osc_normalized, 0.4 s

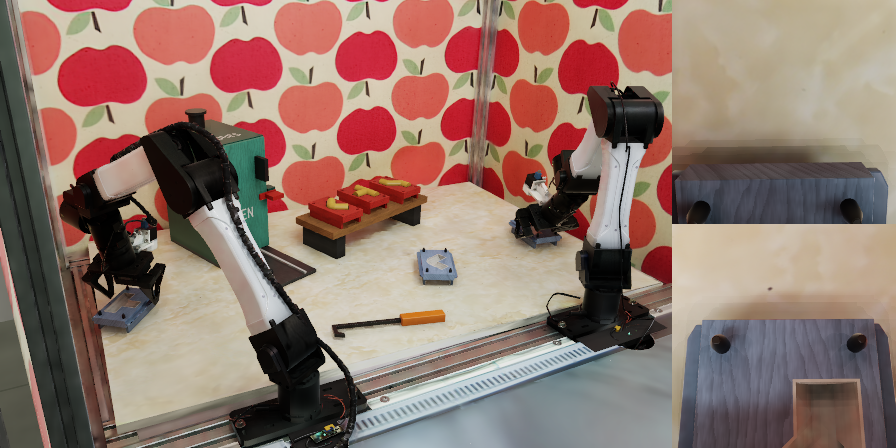R 332 -445 23, 64 -10 -76, -13 -99 2, 93. L 410 479 34, 20 -17 -97, -63 -78 1, 93. Camera -699 577 632, 83 -40 -40, -43 -90 0

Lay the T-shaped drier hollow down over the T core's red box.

[0.000, 0.000, 0.000, 0.000, 0.000, 0.000, -1.00, -0.004, 0.001, -0.019, -0.013, 0.027, 0.003, -1.00]
